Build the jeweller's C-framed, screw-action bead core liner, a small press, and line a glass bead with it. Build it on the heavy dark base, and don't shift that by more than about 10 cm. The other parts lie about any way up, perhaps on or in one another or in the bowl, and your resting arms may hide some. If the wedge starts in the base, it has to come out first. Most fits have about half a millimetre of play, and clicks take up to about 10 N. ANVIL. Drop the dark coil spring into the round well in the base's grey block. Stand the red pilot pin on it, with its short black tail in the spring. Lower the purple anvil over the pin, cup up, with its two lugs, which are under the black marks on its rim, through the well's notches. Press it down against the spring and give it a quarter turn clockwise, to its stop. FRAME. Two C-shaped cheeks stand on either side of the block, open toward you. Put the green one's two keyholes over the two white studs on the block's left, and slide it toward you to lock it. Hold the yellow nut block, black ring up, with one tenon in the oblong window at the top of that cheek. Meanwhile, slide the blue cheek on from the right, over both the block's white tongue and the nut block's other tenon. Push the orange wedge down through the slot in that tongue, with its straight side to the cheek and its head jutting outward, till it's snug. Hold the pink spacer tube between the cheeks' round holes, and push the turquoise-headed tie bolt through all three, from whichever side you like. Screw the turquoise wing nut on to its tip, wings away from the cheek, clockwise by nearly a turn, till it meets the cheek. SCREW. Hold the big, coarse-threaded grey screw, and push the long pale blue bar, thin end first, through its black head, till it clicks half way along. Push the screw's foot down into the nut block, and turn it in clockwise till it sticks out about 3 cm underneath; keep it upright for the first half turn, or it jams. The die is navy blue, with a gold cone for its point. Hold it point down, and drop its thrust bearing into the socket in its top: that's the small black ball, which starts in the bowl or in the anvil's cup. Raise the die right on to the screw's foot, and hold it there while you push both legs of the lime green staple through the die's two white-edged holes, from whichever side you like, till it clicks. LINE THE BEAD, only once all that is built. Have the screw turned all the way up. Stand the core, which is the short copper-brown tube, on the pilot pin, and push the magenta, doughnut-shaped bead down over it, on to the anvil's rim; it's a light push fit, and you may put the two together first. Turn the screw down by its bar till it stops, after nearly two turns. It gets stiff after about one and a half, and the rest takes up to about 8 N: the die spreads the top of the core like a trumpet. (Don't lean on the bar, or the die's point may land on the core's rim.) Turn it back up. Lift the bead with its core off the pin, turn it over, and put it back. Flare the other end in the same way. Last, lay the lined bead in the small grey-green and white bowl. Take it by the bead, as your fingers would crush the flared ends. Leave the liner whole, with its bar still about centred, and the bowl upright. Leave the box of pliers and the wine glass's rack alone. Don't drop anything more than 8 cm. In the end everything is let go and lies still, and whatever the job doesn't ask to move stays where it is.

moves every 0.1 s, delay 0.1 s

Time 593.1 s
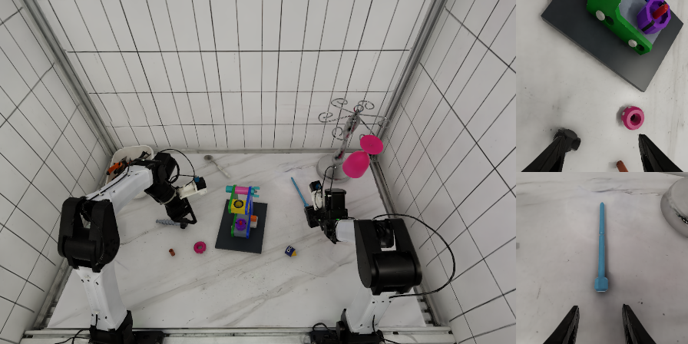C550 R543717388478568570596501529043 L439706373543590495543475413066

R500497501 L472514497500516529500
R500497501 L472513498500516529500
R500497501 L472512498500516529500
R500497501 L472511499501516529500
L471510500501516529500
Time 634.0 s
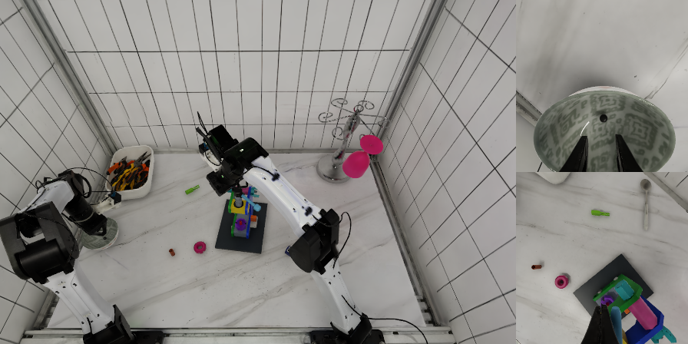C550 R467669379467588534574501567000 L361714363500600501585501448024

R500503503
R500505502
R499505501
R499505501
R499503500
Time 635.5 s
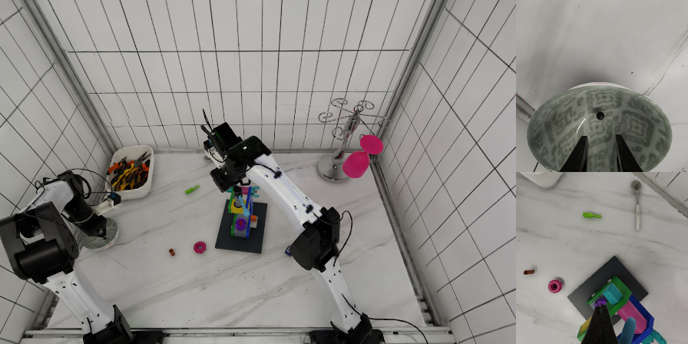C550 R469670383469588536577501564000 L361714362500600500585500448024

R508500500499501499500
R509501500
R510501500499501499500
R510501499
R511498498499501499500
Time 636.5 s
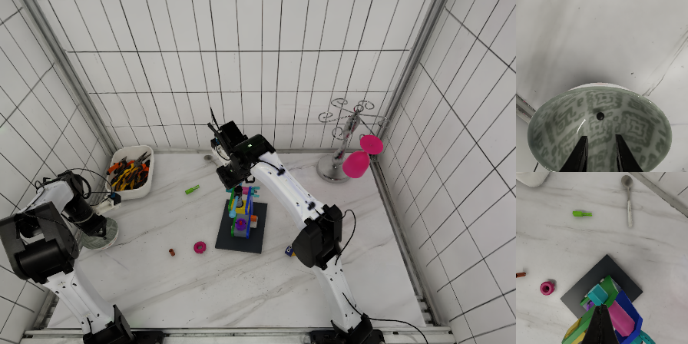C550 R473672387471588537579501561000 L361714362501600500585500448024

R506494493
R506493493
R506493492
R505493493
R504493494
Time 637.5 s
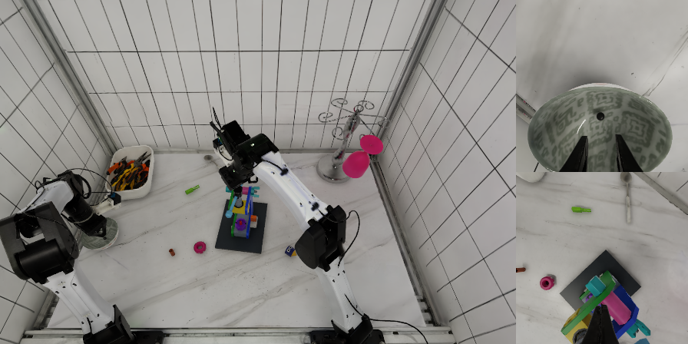C550 R475671385472589536579500562000 L361714362501600501585500448024

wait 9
R513503500496503497500
R527506499492505494500
R537509491488506492500
R542516484484506489500
R539522470482504487500
R536519461483502488500
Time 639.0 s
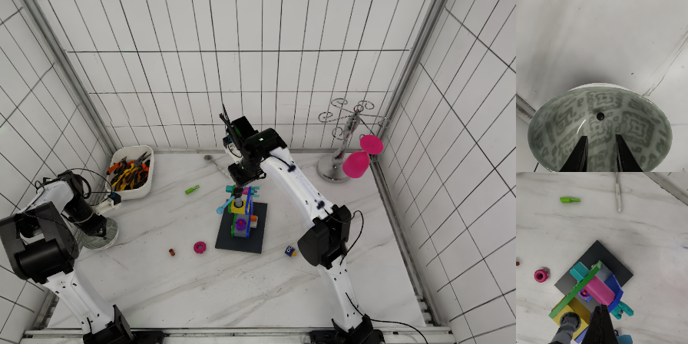C550 R484671384478593531582501557000 L361714362501600501585500448024

R527514453485499489500
R519506452488497491500
R510502467492498494500
R501504469493496495500
R495508470494494495500
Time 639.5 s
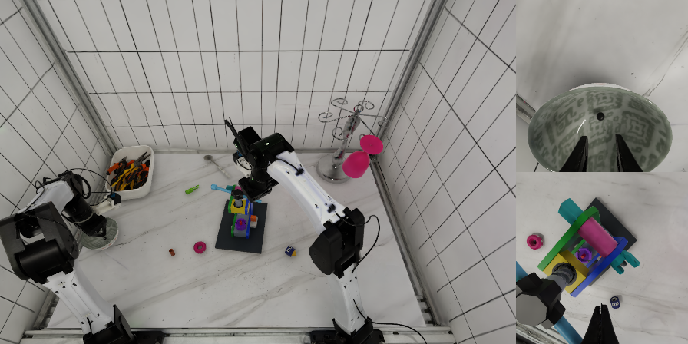C550 R493673371487597518582501558000 L361714362501600501585500448024

R494509468494494495500
R495506476496495496500
R494503482497496497500
R494503486497497497500
R493505486497497497500
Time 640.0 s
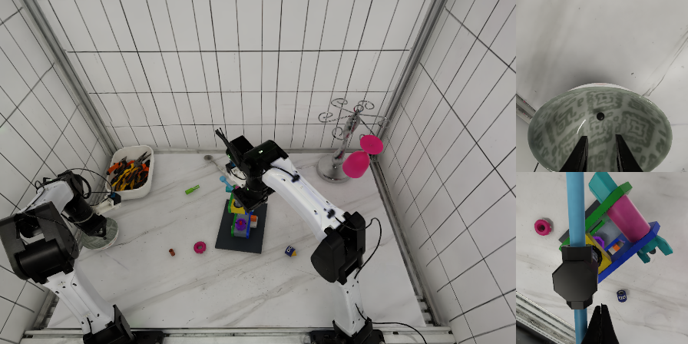C550 R490674363488598514578500563000 L361714362501600501585500448024

R494505487497497497500
R495505487496497497500
R495505488496497497500
R495505487496497497500
R494505488497497497500
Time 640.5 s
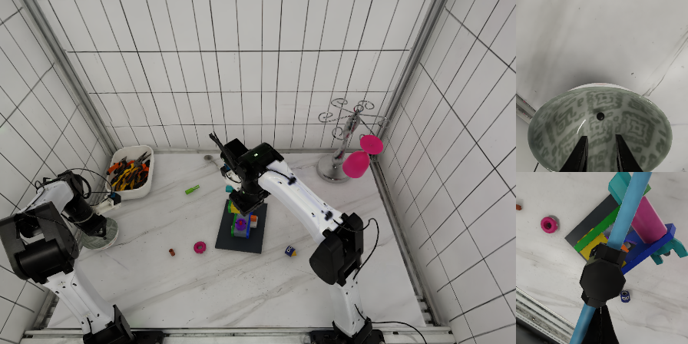C550 R487674360488598513575500566000 L361714362501600501585500448024

R496505490497498497500
R498505492497498497500
R500505493497499497500
R500505494497499497500
R500505494497499497500
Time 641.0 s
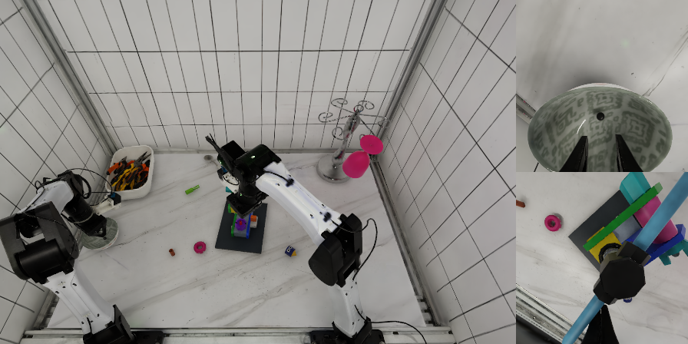C550 R486674359488598513574500567000 L361714362501600501585500448024

R500505494497499497500
R500505495497499497500
R500504497498500498500
R500504500
R499505502
R499505502
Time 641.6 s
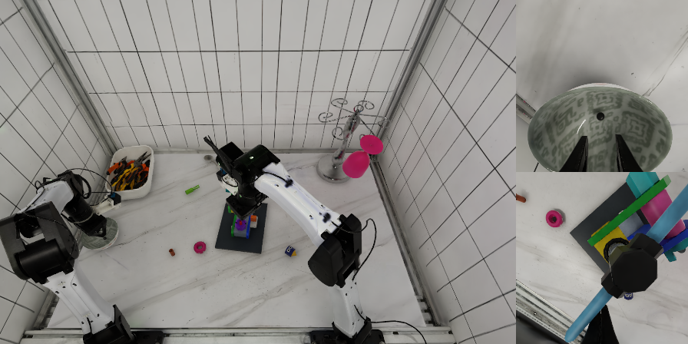C550 R486674357489599511573500568000 L361714362501600501585500448024

R499504502
R500502501
R500500501
hold
R503489503503501503500 L500510500
R505477505506502506500 L499519500
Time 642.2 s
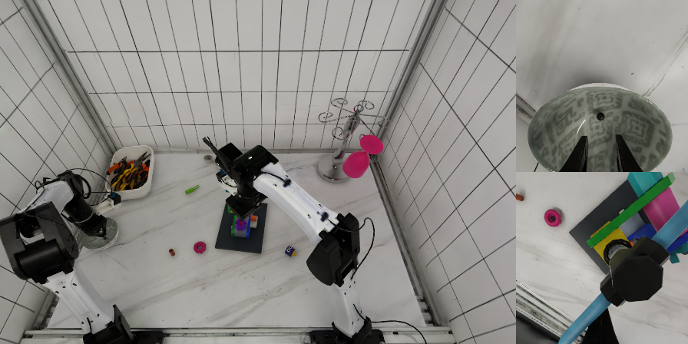C550 R486675357490599511573500568000 L361714362501600501585500448024

R512468496508502508500 L498528499
R518458487511502510500 L498533498
R517462486510502509500 L498524500
R523474483506501505540 L498513501
R527492481501499500540 L498505502
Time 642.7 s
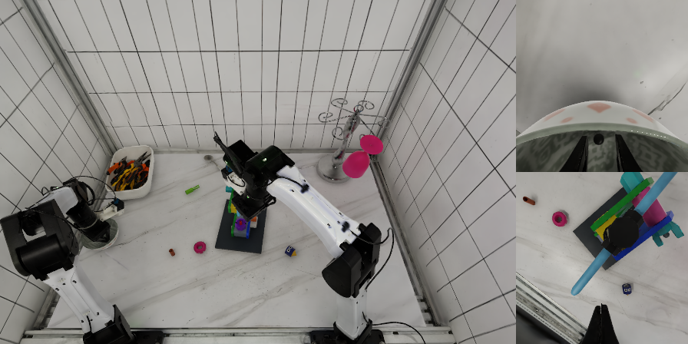C550 R490666353483597518574500568007 L361723361501600500586499448024

R534505476497498496540 L499503500
R540505478495497494517 L500503499
R544502480494495493508 L501503498
R546503481493494492500 L501503498
R548508480490492490500 L501502498
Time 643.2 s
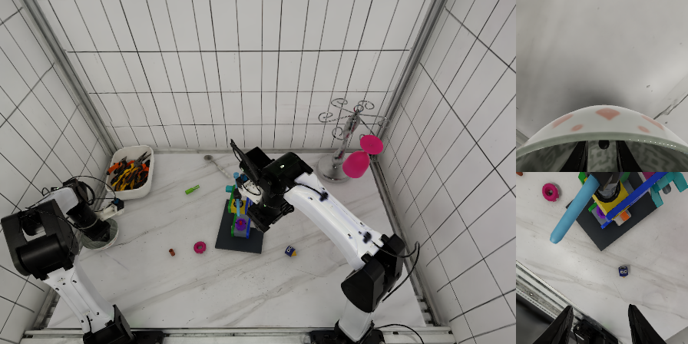C550 R502668346489599512573499569055 L360723362501600501585500448024

R549510480489491488500
R545509481489491489500
R542516484490491489500
R540522486490491489500
R538526487490491489500
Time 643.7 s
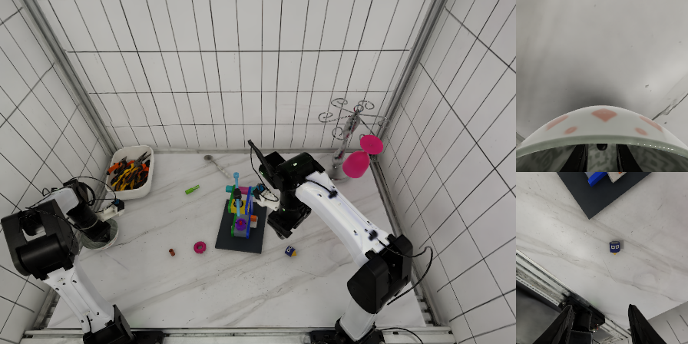C550 R517674343503600499567499574055 L361724362501600501585500448024

R527530495493492492500
R517534501495493495500
R509538507497495497500
R502542512499497498500
R497544515
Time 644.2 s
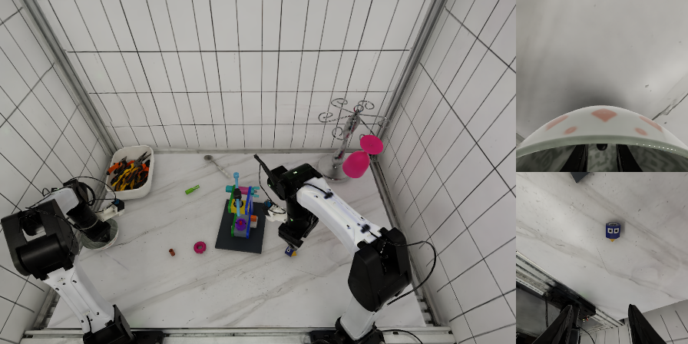C550 R525687341513599489562500579055 L361724362501600501585500448024

R495542516
R496530513
R497525511
R498522508
R499522506
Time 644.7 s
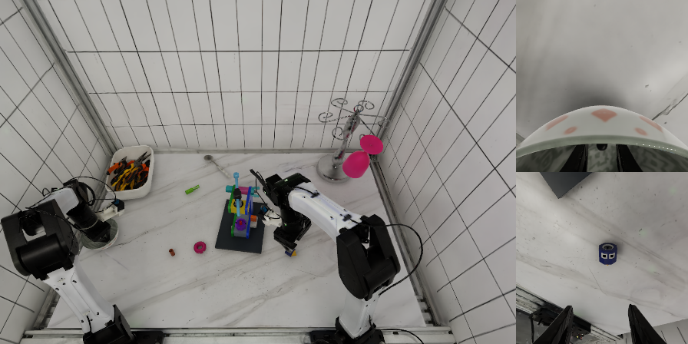C550 R523701347514599490561499579055 L361724362501600501585500448024

R500520504
R500517503
R501514501
R502513500
R503512499
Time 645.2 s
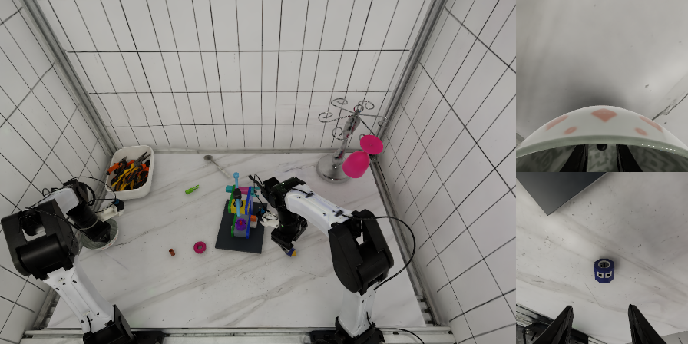C550 R521707349513599491561499579055 L361724362501600501585500448024

R503512499
R503512498497499499500
R504510497497499499500
R504507496497499499500
R504504495
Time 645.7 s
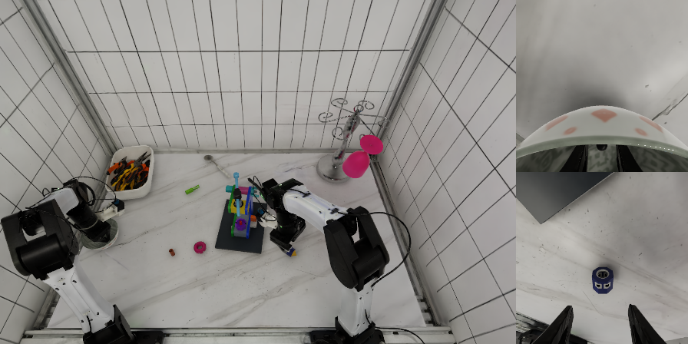C550 R520710350513599491561499579055 L361724362501600501585500448024

R505503495
R505503495
R505503495
R504503495
R504502496
R503501498
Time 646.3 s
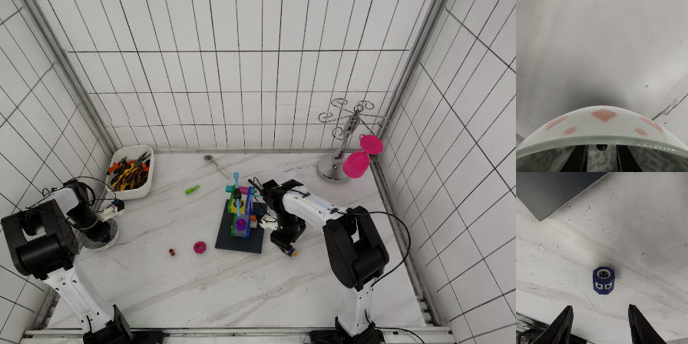C550 R521711350514599490560499580055 L361724362501600501585500448024

R502500499
hold
hold
hold
R502507498 L500500500499500500476
R503514498 L500500500499500500476
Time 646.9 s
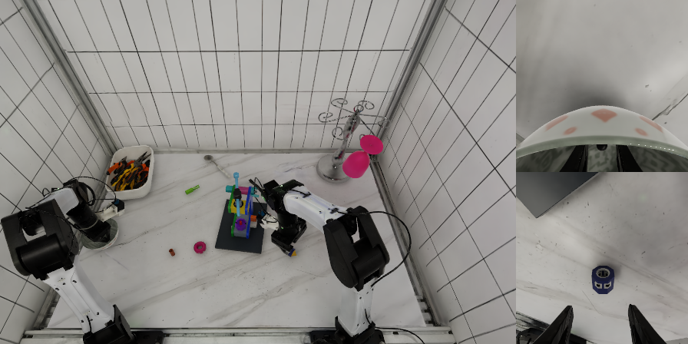C550 R521711349514598490560500580055 L361724362501600501585500448016

R504521499 L500500500500500500491
R502522502 L500500500500500500492
R501523505 L500500500500500500492
R501523506503499501500
R499516507503499501500 L500486500
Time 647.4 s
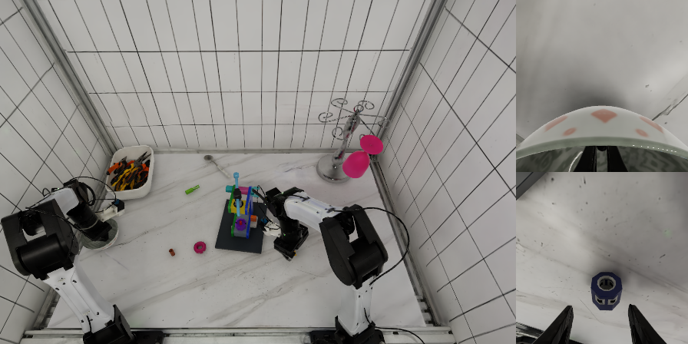C550 R524719347516598487560501580055 L361724362501600501585500448009

R498509507503499501500 L500474500
R497503507503500501500 L500466500
R498501505 L499469503
R498501504 L499469502
R499501504 L500468501
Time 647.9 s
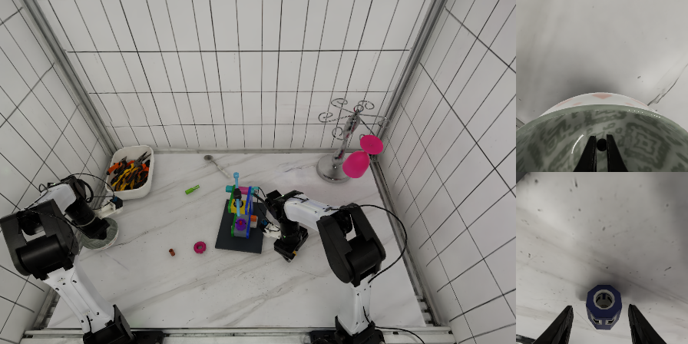C550 R524722348515598488560501580055 L361720361502600497585497448009

R499501503 L499467503503500502492
R499500502 L499467503504500502492
L499470503504500502492
L499472502504500502492
L499473503504500502492
